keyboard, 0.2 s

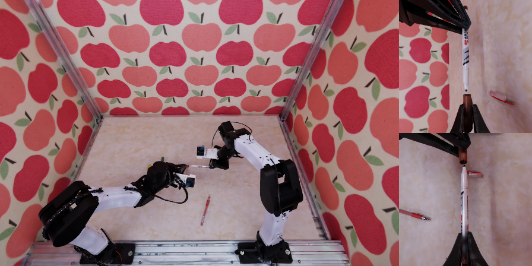R 50 775 446, -48 88 -1, 3 3 100, 9. L -79 778 440, 57 43 70, -2 86 -51, 13. Camera 886, -1 77 64, 100 1 0

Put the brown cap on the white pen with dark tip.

R> x9 L> d8 w1 x13
